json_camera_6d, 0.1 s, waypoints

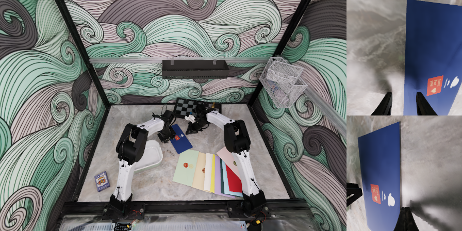R 96 119 1058, -60 55 59, 74 9 67, 0. L -23 159 1017, 21 53 82, 85 -51 12, 35. Camera 890, 0 -66 -75
{"right": {"position": [0.096, 0.119, 1.058], "rotation": [-0.319, -0.830, 0.458, 0.738, 0.086, 0.670], "gripper": 0.000}, "left": {"position": [-0.023, 0.159, 1.017], "rotation": [-0.478, -0.674, 0.562, 0.853, -0.509, 0.115], "gripper": 0.035}}

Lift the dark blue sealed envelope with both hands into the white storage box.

{"right": {"position": [0.098, 0.129, 1.064], "rotation": [-0.317, -0.830, 0.459, 0.743, 0.084, 0.664], "gripper": 0.000}, "left": {"position": [-0.026, 0.170, 1.021], "rotation": [-0.462, -0.668, 0.583, 0.860, -0.499, 0.111], "gripper": 0.034}}
